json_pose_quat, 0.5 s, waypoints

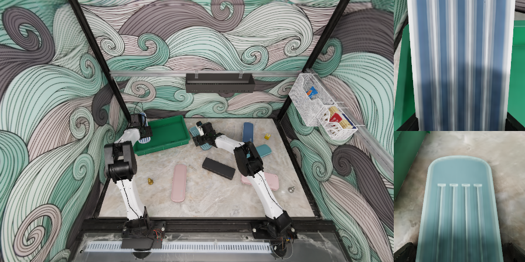R 558 33 14, 61 35 -71, 51 -86 0, 93. L 527 408 96, 60 18 -78, 29 -96 0, 74. Camera -128 50 895, 65 1 -76, 1 -100 -1
{"right": {"position": [0.558, 0.033, 0.014], "rotation": [0.098, -0.893, -0.243, -0.366], "gripper": 0.093}, "left": {"position": [0.527, 0.408, 0.096], "rotation": [0.048, -0.933, -0.138, -0.327], "gripper": 0.074}}

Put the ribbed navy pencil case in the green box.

{"right": {"position": [0.558, 0.033, 0.016], "rotation": [0.100, -0.892, -0.243, -0.366]}, "left": {"position": [0.525, 0.408, 0.090], "rotation": [0.048, -0.936, -0.139, -0.319], "gripper": 0.034}}
